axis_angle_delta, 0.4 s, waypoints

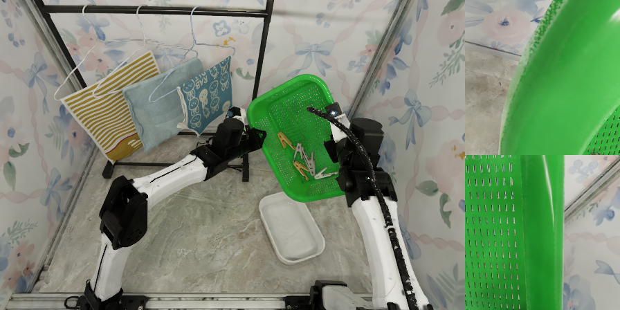R 373 -357 376, 91 -25 -32, -2 -81 59, 17. L 467 -144 263, 69 -66 -29, -30 -63 72, 17. Camera -127 -46 882, 63 0 -77, 0 -100 1

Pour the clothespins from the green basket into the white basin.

right position: 0.0 0.2 0.0; rotation: 0.23 0.00 0.97 0.5; gripper: 0.0
left position: 0.0 0.2 -0.2; rotation: 0.75 0.08 0.65 0.9; gripper: 0.0
